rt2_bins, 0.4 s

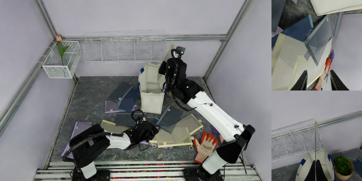R 450 -116 449, 98 -12 -13, -15 -96 -22, 3. L 240 -72 84, 47 -70 -53, 29 -45 85, 40. Camera -109 70 900, 63 -2 -78, -2 -100 0

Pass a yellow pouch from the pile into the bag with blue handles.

0 136 139 80 131 144 132 255 135 123 133 120 125 118 144
